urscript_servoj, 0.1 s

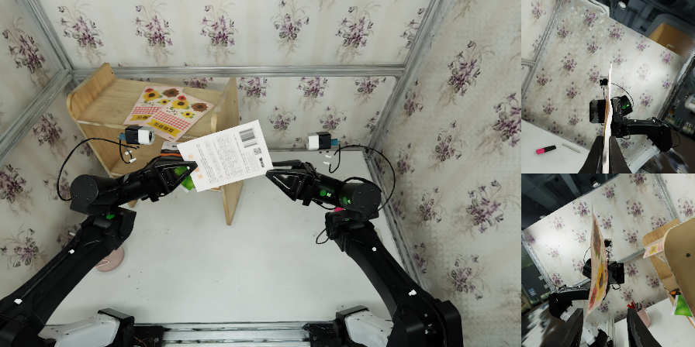R joints 14 68 49 58 -61 66, 243 -90 449, 15 94 31, 88 1 -48, 39. L joints -17 68 54 50 57 -60, 246 77 464, 16 -93 32, -89 0 45, 4. Camera -132 -58 884, 64 -2 -76, -1 -100 1
servoj([0.2520, 1.1848, 0.8610, 1.0063, -1.0573, 1.1596]) # right
rq_move(145) # right
servoj([-0.3035, 1.1858, 0.9466, 0.8679, 1.0009, -1.0512]) # left
rq_move(245) # left

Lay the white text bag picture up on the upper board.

servoj([0.2793, 1.1817, 0.9105, 0.9225, -1.0266, 1.0860]) # right
rq_move(171) # right
servoj([-0.3035, 1.1858, 0.9466, 0.8650, 1.0009, -1.0502]) # left
rq_move(255) # left
